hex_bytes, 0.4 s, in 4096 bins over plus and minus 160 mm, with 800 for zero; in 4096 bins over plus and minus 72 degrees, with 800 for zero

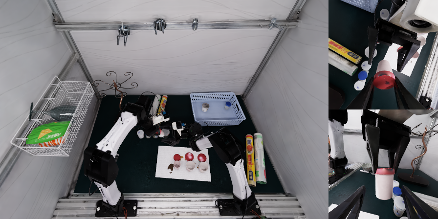R -12 758 423, -99 -11 -8, -7 -7 100, 74. L -45 720 420, 46 89 8, 34 -9 -94, 41. Camera 905, -1 78 62, 100 1 0

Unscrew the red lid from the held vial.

8008058558008008003028128137E07FF80E80AA36
